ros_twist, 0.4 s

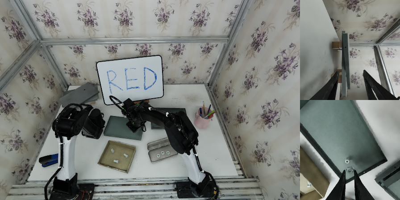R 321 10 58, 16 17 -97, 71 -70 -1, 16. L 464 350 81, 67 74 -1, 2 0 100, 50. Camera -146 -66 863, 65 -2 -76, -2 -100 0

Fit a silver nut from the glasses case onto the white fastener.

right_twist: {linear: {x: -0.010, y: 0.001, z: -0.020}, angular: {x: 0.00, y: 0.00, z: 0.00}}
right_gripper: {position: 0.011}
left_twist: {linear: {x: 0.000, y: 0.000, z: 0.000}, angular: {x: 0.00, y: 0.00, z: 0.00}}
left_gripper: {position: 0.051}
